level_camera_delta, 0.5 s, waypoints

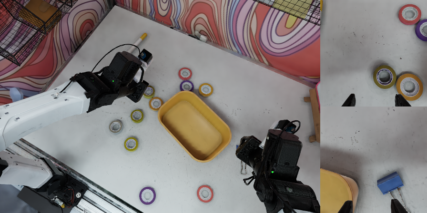R 262 620 122, 15 82 56, 81 22 -54, 42. L -76 626 337, 30 79 54, 80 10 -59, 42. Camera 742, -1 93 37, 100 1 0

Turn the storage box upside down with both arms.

R432496475451517525500 L546495459451516522499
